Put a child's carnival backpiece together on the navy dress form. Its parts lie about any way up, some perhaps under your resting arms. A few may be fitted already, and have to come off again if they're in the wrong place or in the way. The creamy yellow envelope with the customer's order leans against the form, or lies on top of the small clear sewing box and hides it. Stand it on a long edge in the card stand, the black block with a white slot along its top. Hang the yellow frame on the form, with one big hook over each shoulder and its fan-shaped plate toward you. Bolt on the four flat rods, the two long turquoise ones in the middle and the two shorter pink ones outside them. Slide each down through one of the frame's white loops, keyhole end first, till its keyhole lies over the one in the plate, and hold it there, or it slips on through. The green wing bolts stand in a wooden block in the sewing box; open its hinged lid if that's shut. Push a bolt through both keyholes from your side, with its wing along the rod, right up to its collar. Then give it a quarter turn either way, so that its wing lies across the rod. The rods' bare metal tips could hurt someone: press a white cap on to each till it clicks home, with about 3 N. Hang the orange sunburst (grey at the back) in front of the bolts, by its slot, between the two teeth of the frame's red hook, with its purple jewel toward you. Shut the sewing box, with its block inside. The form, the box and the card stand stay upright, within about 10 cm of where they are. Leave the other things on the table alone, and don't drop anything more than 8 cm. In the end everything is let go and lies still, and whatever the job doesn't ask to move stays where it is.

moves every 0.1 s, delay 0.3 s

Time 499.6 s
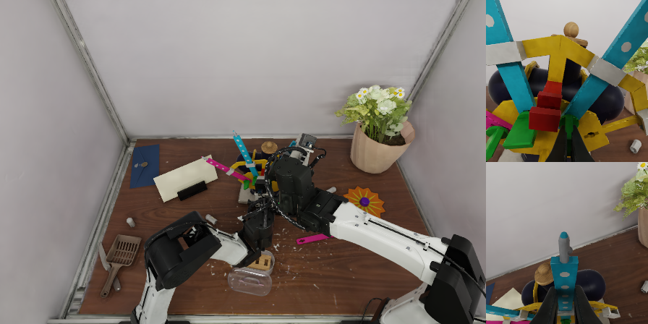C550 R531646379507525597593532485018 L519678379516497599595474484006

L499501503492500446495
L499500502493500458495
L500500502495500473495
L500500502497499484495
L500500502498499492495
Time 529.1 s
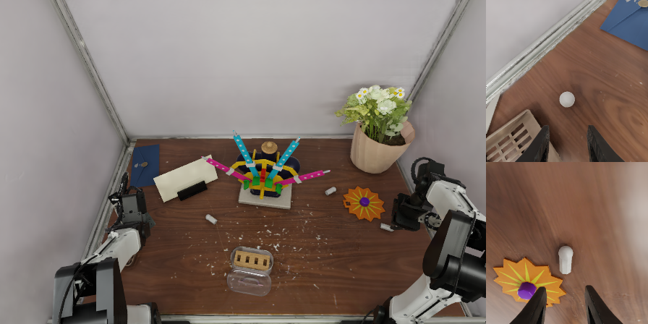C550 R621707358498599515464513408040 L407707358455574549573499568039

hold
R503501505501502498500 L499498506503501501500
R506503509502504497500 L497498512505502501500
R505514511502504496500 L491505517505502501500
R504524513502503496500 L486515520503502501500
R502535509499502497500 L485527517499502500500
R500537507498501498500 L488530516498502499500
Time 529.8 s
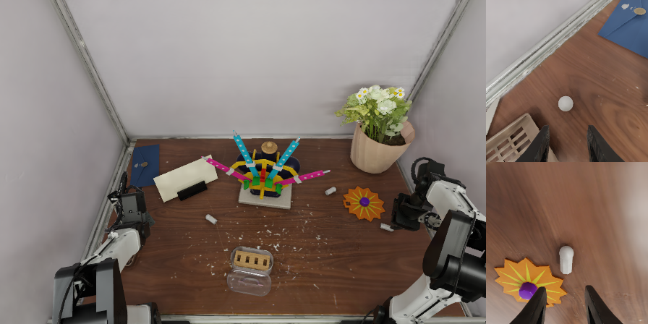C550 R621707358498599516462514408040 L406706359454572552573498568039

R500528505 L492523513499502498500
R501519504499500498500 L496516510499502498500
R502509505 L499509507500503499500
R502505506 L502506505500503499500
R502503505 L503506503500503499500
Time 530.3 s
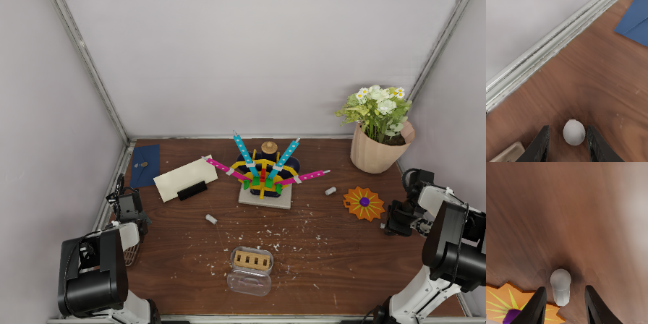C550 R621718358498599513461511409040 L400715362452573548572500570039

R501503504 L503507502499503498500
R501502503 L503507501499503498500
R501501503 L503508501499502498500
R502500502 L503507501
L502505500
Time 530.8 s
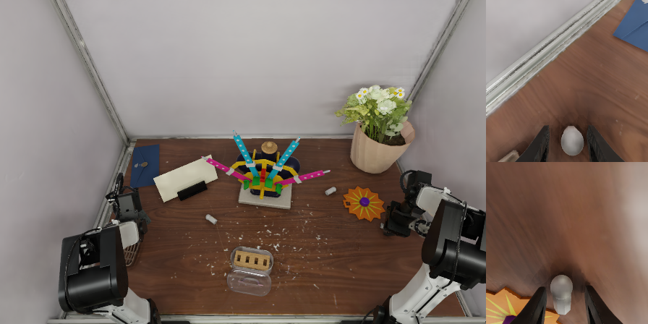C550 R621720359499599513461511409040 L399715364452573549572500570039

L502503500
L501501499
hold
L500502498
L500502498
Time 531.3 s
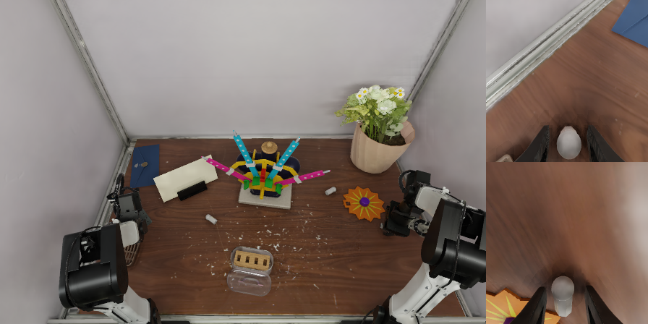C550 R621720359500599513461512409040 L400717365454574550573499568039

L500502498
L500502498
L500502498
L500502498
L500502498
L500501498
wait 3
R498500500500500500460 L500500499500500500461
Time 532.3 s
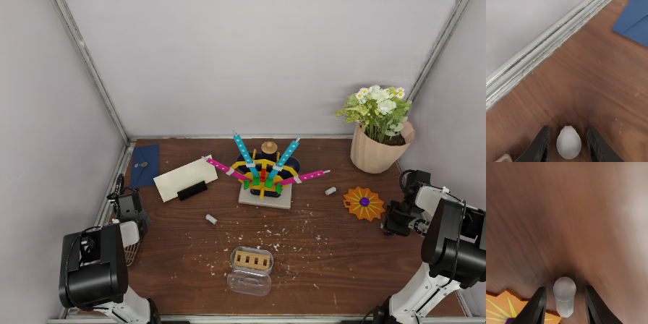C550 R621720360500599513461512409040 L400717365454574550573499568039

R497500501500500500460 L500500500500500500461
R497500501500500500483 L500500500500500500483
R498500500500500500483 L500500500500500500483
R499500500500501500483 L500500500500500500483
hold
R497497495498501501490 L501500495497500499490
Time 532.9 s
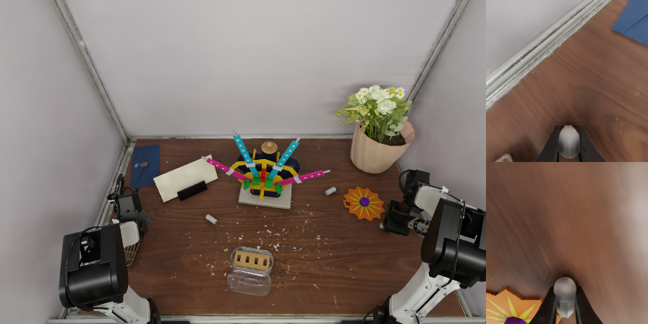C550 R621720360500599513461512409018 L400717364454574550573499568019

R496495490496500502490 L503501490494500499490
R499482495498500499490 L509491492494503495490
R503470501501500496490 L515480494495505492490
R500451519511496487490 L531463510501512485490
R495436532520492479490 L543447526508517479490
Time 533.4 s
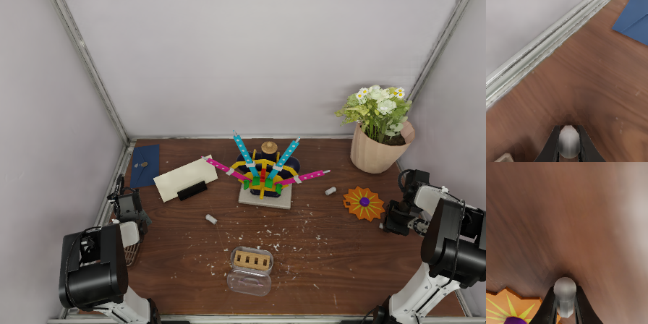C550 R620720359500599512460511409018 L400717364455574549573499568019

R479427538527487474490 L557440536512522473490
R470425540532485472490 L568440537512525468490
R463428532533483472490 L575442532509528465490
R460432525532483472490 L579441528508529464490
R460430518533483471490 L577436525508530464490
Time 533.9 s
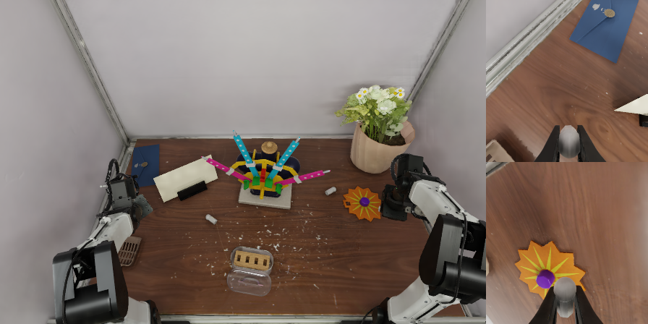C550 R617704367513596526472529409018 L408704369473578557580485558019

R460425515535484471490 L575435522507530463490
R463419507536486470490 L571432519506530464490
R466413502537487469490 L568427517507529465490
R469417496536492473490 L562425519510526470490
R470423491534495477490 L555425521513523474490
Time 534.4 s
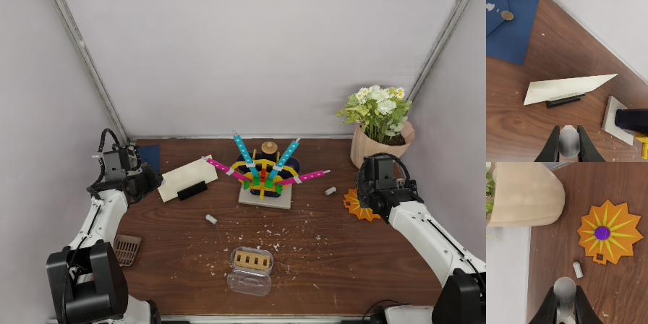C550 R593677376526566570516569429018 L433678384528567569579443523019

R471454494524497484490 L551452513509518482490
R471481497515498490490 L548475505506513488490
R481497500507500494490 L539492497502510492490
R489503501503500496490 L528499495501507494490
R498499501503501498490 L516498496501504496490
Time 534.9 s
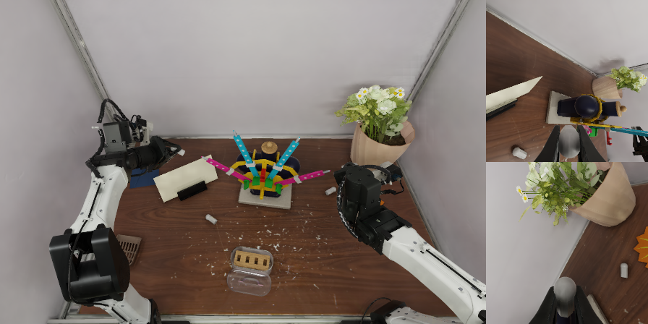C550 R575655375525529593546581463018 L451656393561546564562422496019

R502496500504501499490 L511494497502503497490
R501497499503500499490 L508489498503503498490
R501498499 L507489499503503498490
R500498499 L508489498503503498490
R500498499 L508489498503503498490
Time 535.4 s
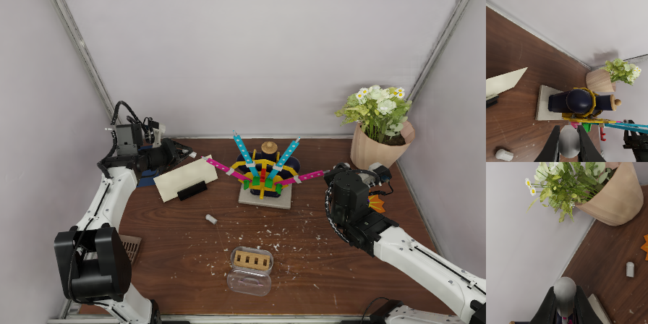C550 R570656375525525593549580465018 L458658392566544560558419495019

R500498499 L507489498503503498490
R500497499 L506491498502502499490
R501497499 L503492499
R501497499 L502493500
R501498499 L500493500
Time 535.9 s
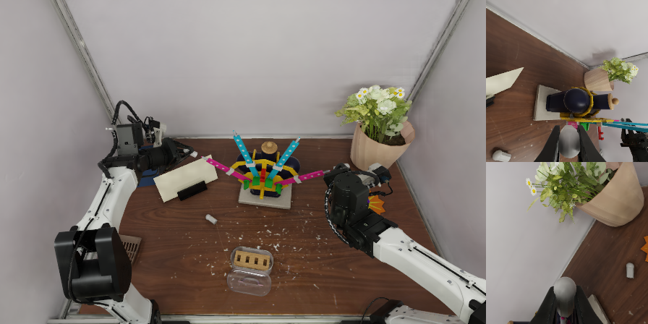C550 R570656375525524594550579466018 L459657392568543560557418493019

R501498499 L500493500
L500495500
L500497499
hold
hold
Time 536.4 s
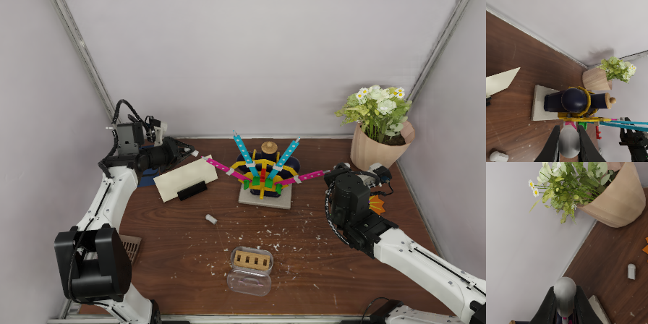C550 R570656375525523594550580467018 L460656392569542560557418492019

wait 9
R499500500500501500490 L500501501
L501501501501499500490
R496501500 L504503500
R493503500 L506505499
R492504501 L505507498
R493506502 L504508499500499500490
R496504502 L501507501
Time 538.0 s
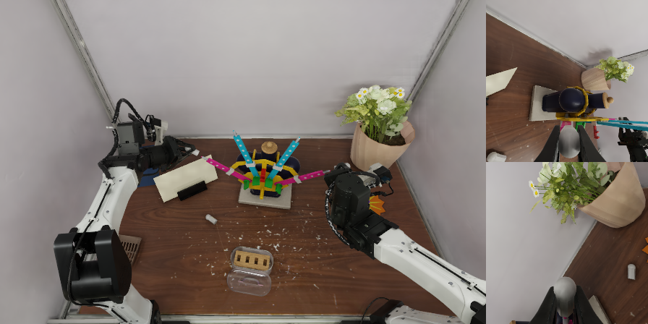C550 R570655375525523594550580467018 L461655392569541560557418491019

R498502502 L499506502
R499501502 L499505501
R499501502 L498505501
R499501502 L498506501
R499502502 L498505501
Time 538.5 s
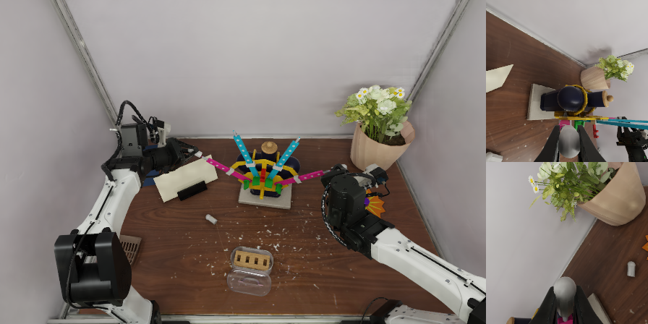C550 R568656375525523594551579466018 L463655391569541559556418491019

R499501501 L499504501
R499501501 L499501501
hold
hold
hold
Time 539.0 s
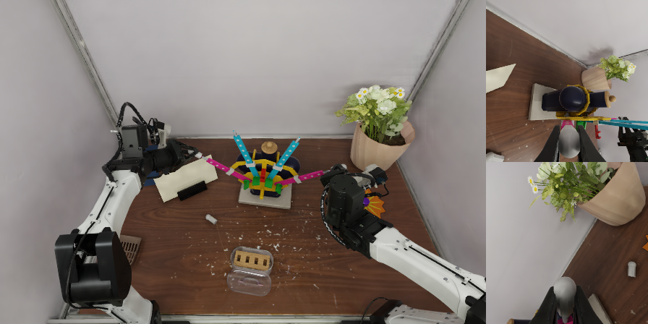C550 R568657375526523594550580466018 L463657391569541560556418492019

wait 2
R499500499 L501501501
hold
R498501499 L503502501
R498502499 L505503502501500500490
R496503500 L508506501
R496503501501501501490 L510507500
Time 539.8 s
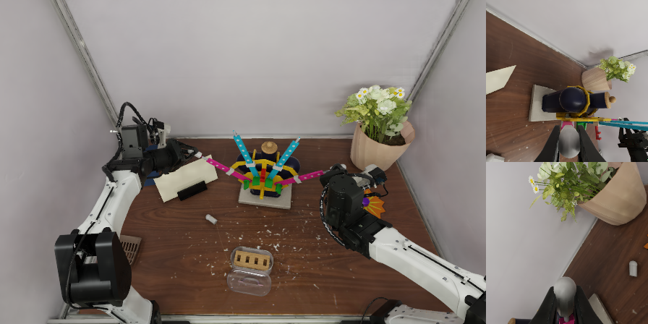C550 R568657375526523594550580467018 L463657391568541560557418491019

R493505502 L509506499
R492506502 L508505498500500500490
R492506502500500500490 L509508496498501502490
R493505501 L512511493496503503490
R489508501499497501490 L513513492492506502490
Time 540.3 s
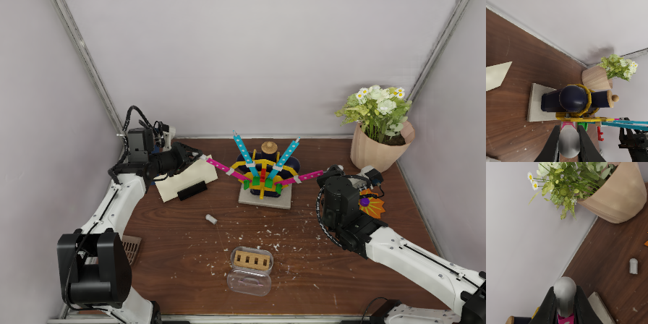C550 R566658375526523594550580467018 L466659391569541560557418491019

R483513502498494503490 L514514490489510500490
R481516501494489503490 L512513490489509494490
R480517500491484502490 L510513492491507490490
R482515500490485496490 L508512492494502490490
R484513500491487491490 L508513491497498491490
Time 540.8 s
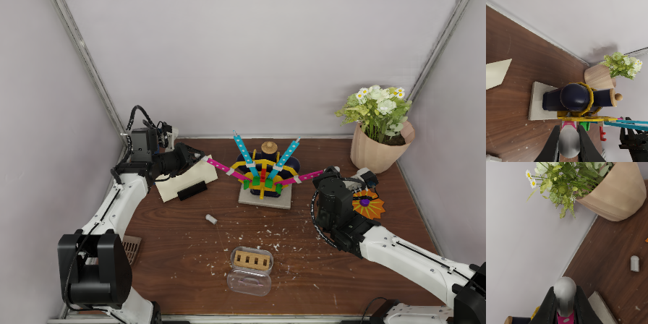C550 R564660375527522594548581467018 L468660390568544559559419492019

R484513500494492489490 L509512490498498497490
R485512501496496488490 L510512491497499503490
R485512501499499494490 L510512492494503506490
R486512501500499499490 L509511492491508508490
R486513500497494504490 L509511492490508503490
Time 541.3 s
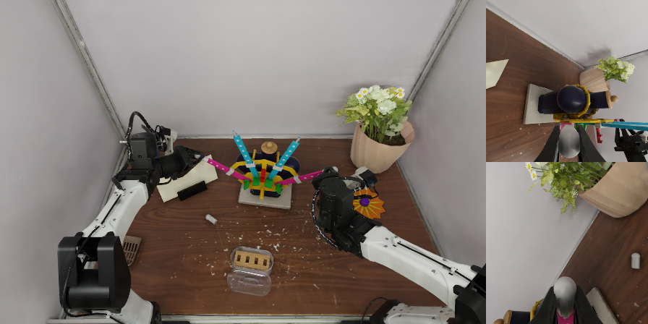C550 R563661376525523594551580467018 L467660390568538563555417491019

R486514500495489507490 L509512492490508496490
R485514500493488503490 L508514492492506495490
R484513500492487498490 L508514493492506495490
R484513500492488496490 L508514493492506495490
R484513500493489496490 L508514493492506495490
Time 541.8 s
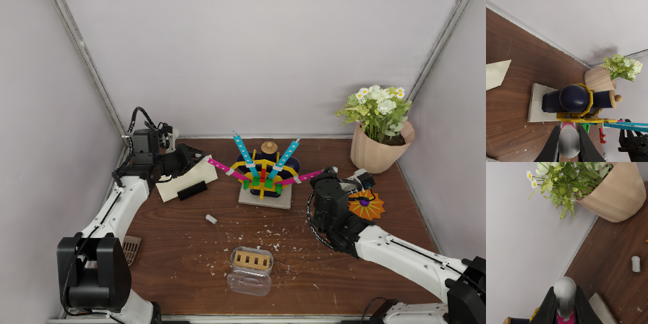C550 R563661376530521593549581467018 L468660390566543562559420492019

R484513500493489496490 L508514493493506496490
R484513500493489496490 L508514493493506496490
R485513500493489496490 L507514493493505496490
R484513500493489496490 L507513493493505497490
R485513500493489496490 L508511492494504498490
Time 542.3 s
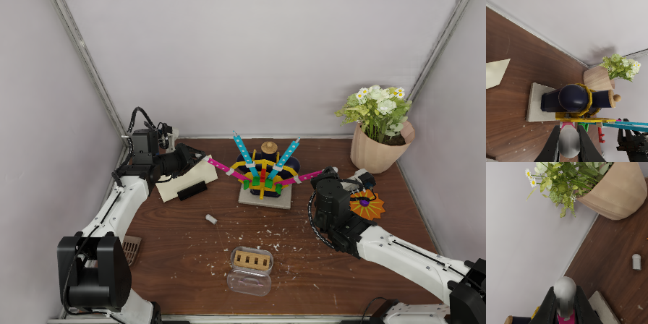C550 R563661376528522594548582467018 L468660390567542561558419492019

R485513501493490497490 L509511492494504498490
R485513501493490497490 L508511492494504499490
R491508500496493498517 L505506496497502499517
R497503500498497499517 L501502500499501500517
R499501500498498499515 L500500501500500500515
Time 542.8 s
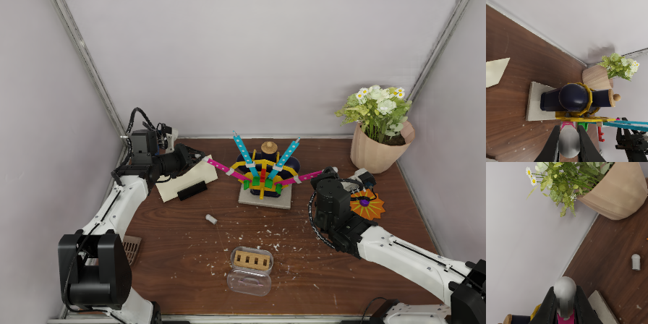C550 R563661376527522594549581467018 L468660390569541560557418492019

R507494500501503500500 L494496507503497502500
R510494496501505499500 L492494503503498503500
R512494492501507499500 L490495498502499503500
R509493481500507499500 L482492491501498503500
R507491471500506499500 L473488486501496504500
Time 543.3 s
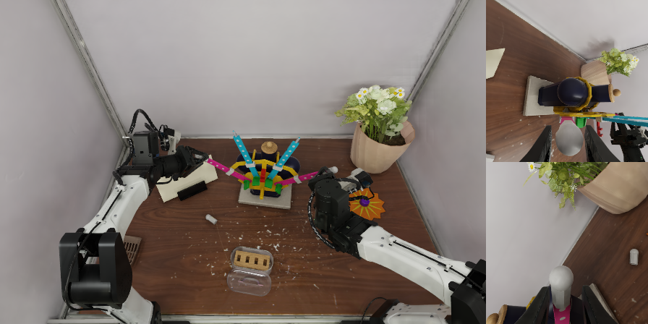C550 R561663375523525594552579466034 L469662389572542556555417493035

R506498464494498496506 L461495484496485510506
R510507462487491493506 L457502481490475515506
R532515474477492494500 L471524478482469520500
R549521485470492495500 L483543478474465523500
R558524502463497499500 L494557475470464525500
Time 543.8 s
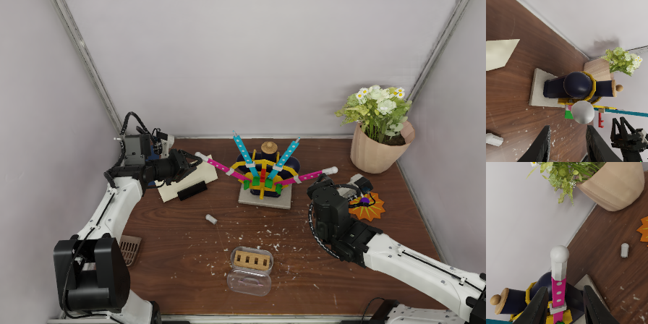C550 R559663367520529594556575465038 L464662383569547555556417501039

R553523510459499503500 L495561474468463527500
R537525520458498508500 L490556472471460530500
R527530525458497512500 L487553472472459532500
R517534527460497515500 L493545480478463532500
R510533528463497517500 L499535490485467530500
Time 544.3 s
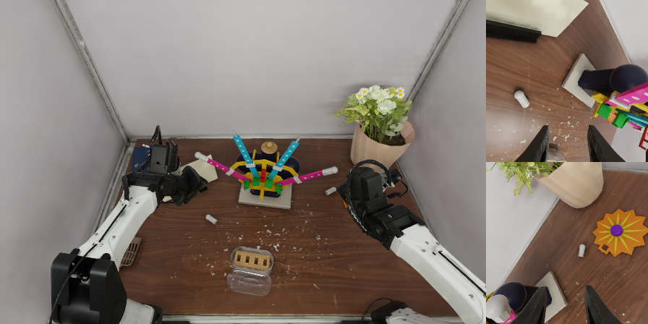C550 R580668367520562576557555439040 L468679371539579548567440544040

R502535527466497518500 L496531502494476524500
R497538526468497518500 L492532508498484519500
R492544529474497515500 L483522510501489514500
R488548533478497513500 L480513510503492512500
R489547525485498508500 L482503510505494509500
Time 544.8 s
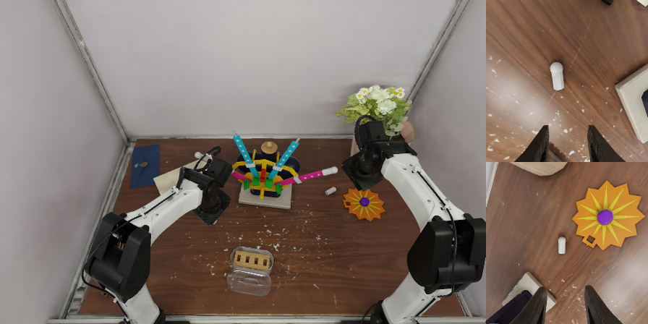C550 R586683384503593535549529418040 L477701362502597524563480575040

R493543518491499505500 L483499508505495509500
R499528504495500501500 L484497508505496508500
R503514501498501500500 L485497508505497508500
R505506501 L485497508504497508500
R506505501 L485497508504497508500
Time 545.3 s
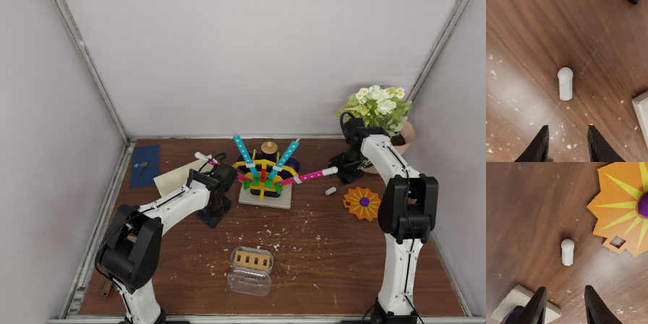C550 R581703395489599510549515414040 L476706362496598521559485579040

R506503502 L486497507504497507500
R506503502 L488497506503498506500
R507503502 L491498504502498505500
R507503502 L494499503501499503500
R506502502 L497499501
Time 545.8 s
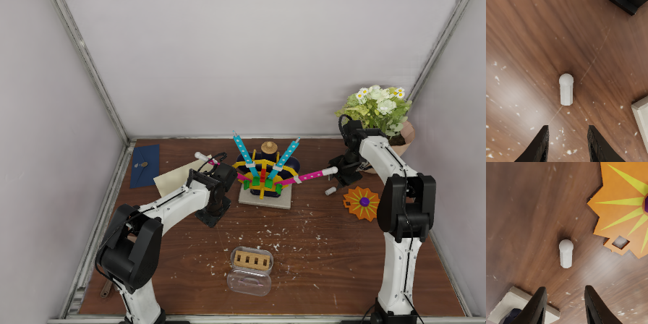C550 R580705395487599509549514414040 L474706363492597524559485580040

R506502501
R505502501
R504502501 L502499500
R503502500 L502499500
R502501500 L502499501
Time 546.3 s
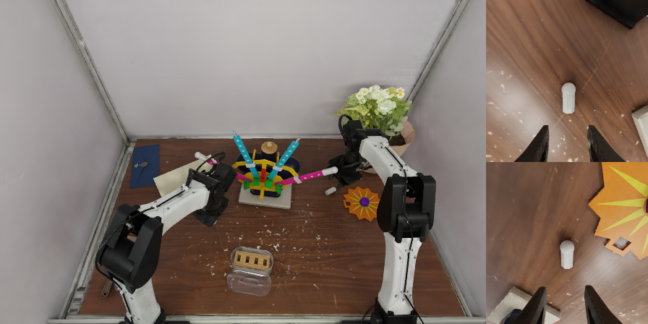C550 R580705395488599509549514414040 L472706364488596525558486580040

L502499501
L502499501
hold
hold
hold
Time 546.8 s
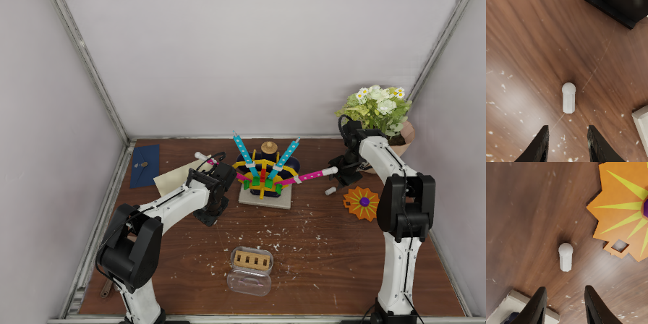C550 R581706395489599509549513414040 L472706364488596525558486580040

hold
R500502505502500500500 L503502504502500498500
R500505510503500500500 L505504509504501498500
R500516512504500500500 L504515512504501497500
R499526512 L501525512503501498500
R498533506501500500500 L496535508500501499500
R497535503499500500500 L494539504498500500500
R497526501 L495530501498501500500
R497517501500500500500 L497521499499501500500
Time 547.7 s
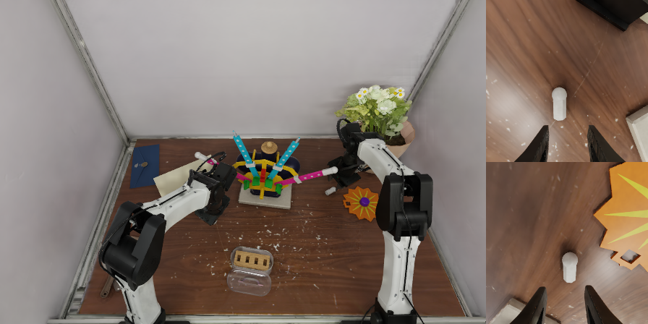C550 R581711397489599511549515414040 L472709367490596528558483580040

R497507502 L499510499
R497502502 L500506499
R497501501 L499506498
R498501500 L499506497
R498501500 L498506496
